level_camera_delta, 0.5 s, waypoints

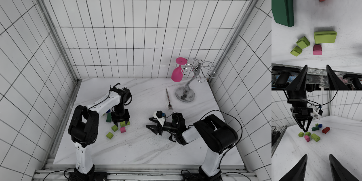R 84 807 415, -91 24 34, 38 14 91, 56. L -88 802 405, 5 98 -21, 97 1 25, 45. Camera 893, 0 76 64, 100 0 0

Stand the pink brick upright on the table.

R500500500500500500499 L501501497497500498501
